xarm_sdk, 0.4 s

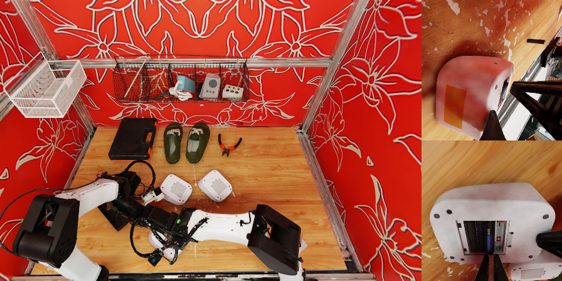R 170 83 60, 27 24 -93, 55 75 35, 4. L 192 146 67, -27 -66 -70, -25 -65 71, 0. Camera -110 -45 873, 67 0 -75, 0 -100 0
right.set_servo_cartesian([170.3, 82.9, 60.1, 159.2, 3.8, 142.3])
right.set_gripper_position(39)
left.set_servo_cartesian([191.6, 146.1, 67.2, 134.6, 0.5, -21.7])
left.set_gripper_position(0)

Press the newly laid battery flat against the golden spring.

right.set_servo_cartesian([169.9, 84.2, 56.9, 159.5, 3.7, 142.4])
right.set_gripper_position(38)
left.set_servo_cartesian([190.0, 151.8, 57.7, 136.9, 1.5, -22.3])
